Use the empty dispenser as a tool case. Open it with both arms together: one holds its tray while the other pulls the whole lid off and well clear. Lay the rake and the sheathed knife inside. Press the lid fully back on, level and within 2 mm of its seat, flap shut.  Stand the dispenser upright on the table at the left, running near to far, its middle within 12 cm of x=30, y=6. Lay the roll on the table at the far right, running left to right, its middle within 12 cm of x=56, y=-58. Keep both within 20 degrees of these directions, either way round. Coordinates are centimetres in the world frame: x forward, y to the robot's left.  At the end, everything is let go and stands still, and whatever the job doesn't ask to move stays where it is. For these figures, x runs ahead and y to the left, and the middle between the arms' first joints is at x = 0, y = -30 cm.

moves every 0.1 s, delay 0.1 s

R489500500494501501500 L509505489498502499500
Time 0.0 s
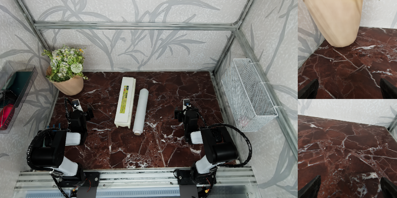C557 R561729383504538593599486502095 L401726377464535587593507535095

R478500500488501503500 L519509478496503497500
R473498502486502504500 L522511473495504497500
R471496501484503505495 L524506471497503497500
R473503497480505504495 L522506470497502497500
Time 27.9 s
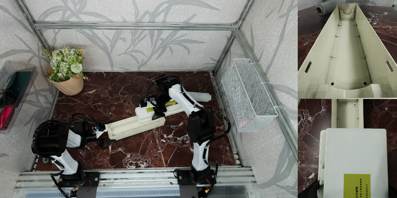C557 R509715367451585483468500595085 L454742343588535532535500406084

R546488496500496500490 L499502501
R543487495500496500490 L499502501
R531487494501496501490
R525487495501496501490
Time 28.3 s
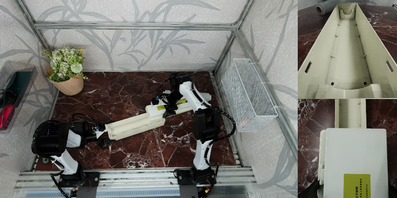C557 R523714370451585483468500595085 L454742343588536532535500406084

R521489494500497500490
R520489495
R518492494
R517494494
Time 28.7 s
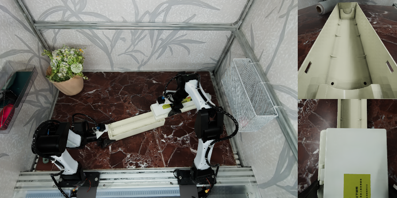C557 R530712371450585484466498594085 L454743343588536532535500406084

R514496494
R512497494
R512497494
R512497494
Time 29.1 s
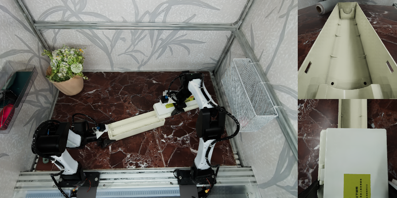C557 R533712372450585484466497594085 L454743343587536532535500406084

R512497494
R509497494
R506497493497499499490
R504498492497499499490
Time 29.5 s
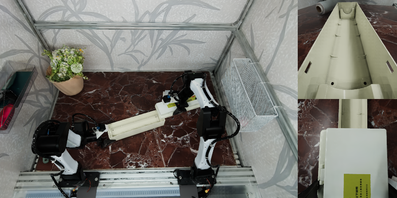C557 R536712373449585484465497594085 L454743343587536532535500406084

R504498492497500499490
R504498492497500499490
R504497492497500498490
R503498492
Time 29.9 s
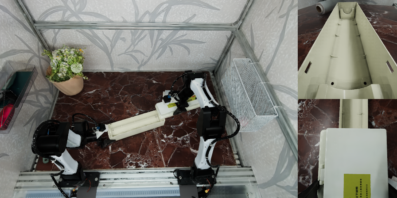C557 R536712372449585483465497594085 L454743343587536532535500406084

R502498494
R502498497
R502499498
R501499499
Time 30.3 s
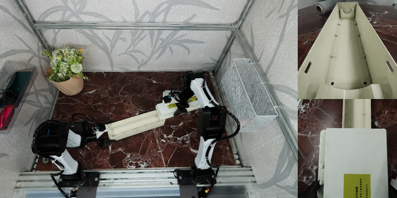C557 R537712371450585481465500594085 L454743343587536532535500406084

hold
hold
R500498500
R500498500
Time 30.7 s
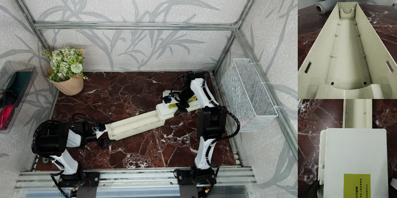C557 R537712371451585481465501594085 L454743343587536532535500406084

R500498500
R499498500
R499498500
R500498500
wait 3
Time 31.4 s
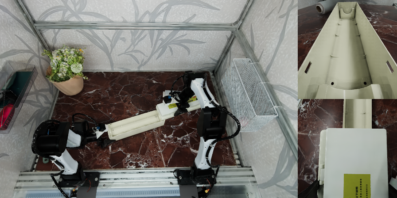C557 R537711370451585482465500594085 L454743343587536532535500406084

hold
hold
L500499500500500500514
L500499500500500500512
L500499500500500500511
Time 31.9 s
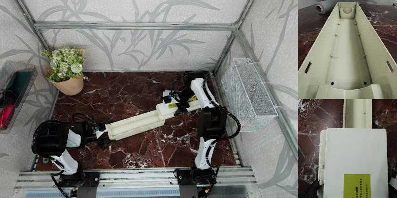C557 R537711370451585482465500594085 L453743343587537533535500406089

L502497498
L503496497
L503496497
L499497490499503498500
L494497483497505498500
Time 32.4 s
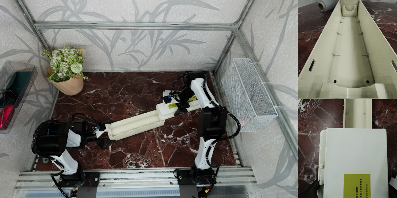C557 R537711370451585482465500594085 L453744344586538534537500407094

L488496481497504498500
L486496480497504499500
L485493479495504502500
L484490478493504506500
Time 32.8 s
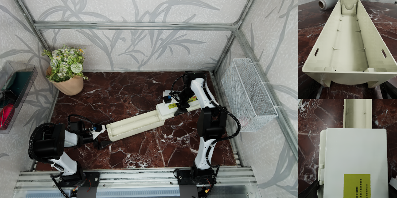C557 R537711370451585482465500594085 L448743341586540533537498407094

L479487481493499509500
L475489481492493511500
L471496479491487510500
L469499479490483509500
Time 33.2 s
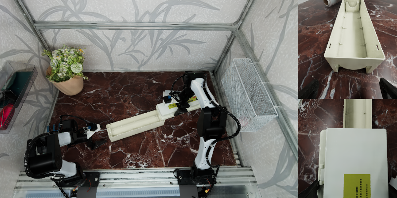C557 R537711370451585482465500594085 L440737340580547537542501409094

L468503477489480508496
L470506475488480507500
L471507474488480506488
L471507475487480505490
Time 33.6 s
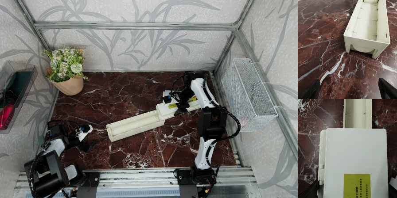C557 R537711370451585482465500594085 L428735337564556553562503421089

L471506476487479505486
L472506477487479504490
L472505478487479504486
L471505479487479503490
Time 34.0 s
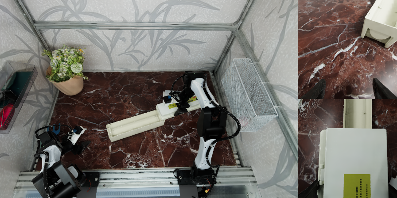C557 R537711370451585482465500594085 L416734332546564562579502439070

L469504481487479503486
L466502483488478503490
L465500484489478503493
L464500484489477503500
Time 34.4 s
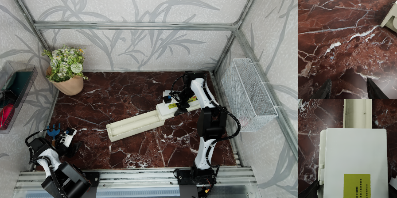C557 R537711370451585482465500594085 L405735327527571564592500460054

L464500484489477502500
L464500485488476502500
L463500485488476501500
L463501484488475501500
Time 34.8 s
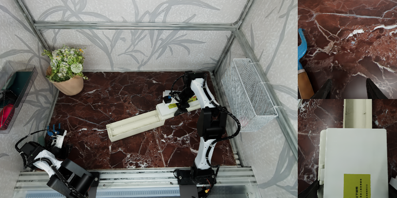C557 R537711370451585482465500594085 L394734323510578562599500484053

L461501484489475500500
L460501484489474500500
L459500485489474500500
L459500485489475501500
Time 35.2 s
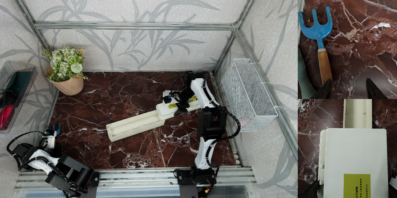C557 R537711370451585482465500594085 L383734319497584554600498509053

L469500489492482501500
L471500489493483501500
L474499490494484501500
L474499490494484501500
